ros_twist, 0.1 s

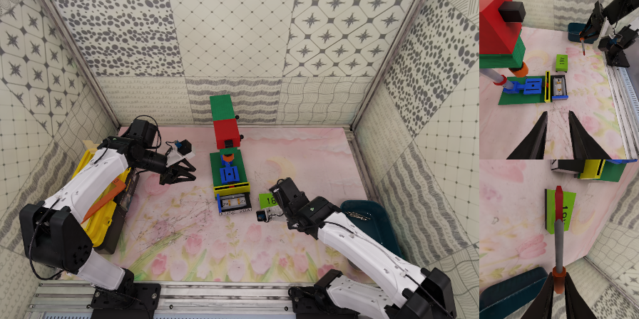R 242 -215 160, 58 -14 -81, 81 19 55, 16. L 312 114 234, 9 -79 -61, -99 -14 3, 31. Camera -120 -50 883, 60 2 -80, 2 -100 0

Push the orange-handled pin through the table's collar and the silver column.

right_twist: {linear: {x: 0.020, y: 0.137, z: 0.017}, angular: {x: -0.14, y: -0.30, z: 0.38}}
right_gripper: {position: 0.000}
left_twist: {linear: {x: -0.011, y: 0.018, z: -0.023}, angular: {x: -0.07, y: 0.46, z: 0.01}}
left_gripper: {position: 0.030}
